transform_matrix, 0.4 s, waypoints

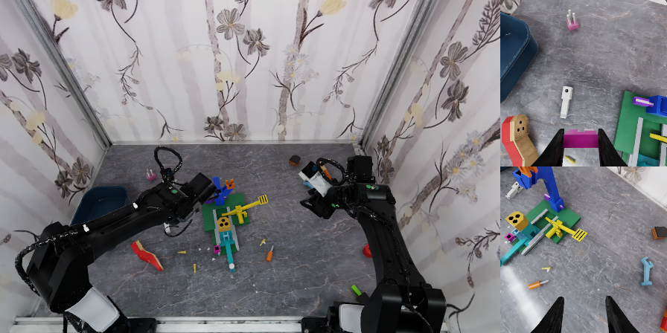R 314 -235 219, 45 54 -71, 77 -64 0, 38. L 327 170 161, 54 36 -76, 48 -88 -7, 29. Camera -128 -65 903, 64 0 -77, 0 -100 0
right matrix: 0.451 0.768 0.455 0.314 0.545 -0.640 0.542 -0.235 0.707 0.004 -0.707 0.219; gripper: 0.038
left matrix: 0.691 0.478 0.542 0.327 0.325 -0.876 0.357 0.170 0.646 -0.071 -0.760 0.161; gripper: 0.029

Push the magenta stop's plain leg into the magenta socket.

right matrix: 0.453 0.767 0.455 0.314 0.545 -0.642 0.540 -0.235 0.706 0.003 -0.708 0.219; gripper: 0.039
left matrix: 0.695 0.260 0.671 0.242 0.165 -0.965 0.203 0.084 0.700 -0.030 -0.713 0.133; gripper: 0.000
